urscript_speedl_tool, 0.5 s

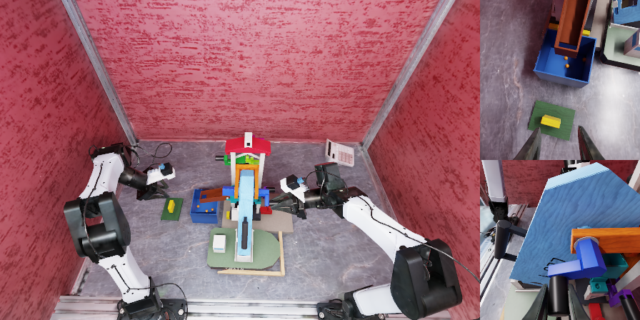R 116 679 392, -94 34 3, 4 2 100, 19. L -262 732 472, 60 79 12, 21 -1 -98, 38. Camera 898, 0 76 65, 100 -1 0

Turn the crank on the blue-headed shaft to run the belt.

speedl(in_tool([0.000, 0.000, 0.000, 0.00, 0.00, -0.01]), a=5) # right
rq_move(212) # right
speedl(in_tool([0.001, 0.003, 0.000, 0.00, 0.00, 0.00]), a=5) # left
rq_move(156) # left
